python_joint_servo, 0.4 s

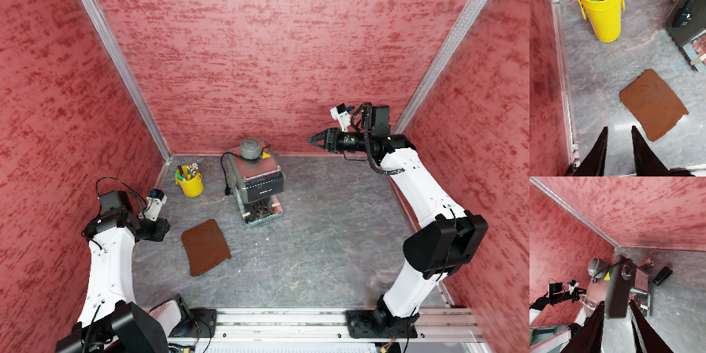R joints 8 106 108 -34 -48 21, 470 -106 350, 45 81 -38, 48 -57 -66, 28. L joints 31 67 54 -54 17 36, 250 394 161, 47 -5 -88, -15 -99 -2, 28. Camera -53 59 798, 64 0 -77, 0 -100 1
right.servo_j([0.143, 1.858, 1.885, -0.597, -0.841, 0.366])
right.gripper.move(0.028)
left.servo_j([0.544, 1.172, 0.943, -0.937, 0.296, 0.626])
left.gripper.move(0.028)

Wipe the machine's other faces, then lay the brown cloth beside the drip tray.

left.servo_j([0.544, 1.173, 0.947, -0.948, 0.331, 0.632])
